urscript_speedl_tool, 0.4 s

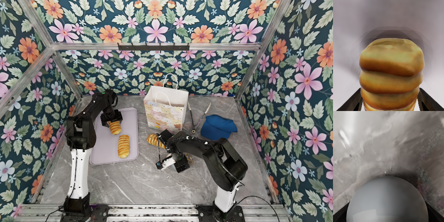R 65 866 345, 11 99 4, -39 1 92, 90. L -332 866 595, -1 100 2, 92 0 39, 75. Camera 893, 0 78 63, 100 0 0

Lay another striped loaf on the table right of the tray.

speedl(in_tool([0.000, 0.000, 0.000, 0.00, 0.00, 0.00]), a=5) # right
rq_move(122) # right
speedl(in_tool([0.003, 0.002, 0.000, 0.00, 0.00, 0.00]), a=5) # left
rq_move(215) # left
